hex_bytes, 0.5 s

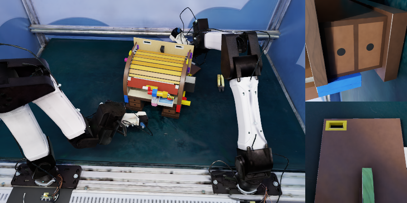R 113 646 870, -54 70 46, 66 2 75, 30. L -114 623 554, 19 31 93, -10 95 -29, 0. Camera 686, 0 74 68, 100 0 0

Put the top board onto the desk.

7F980380C80D7FB819B2B800800800800800800FFF
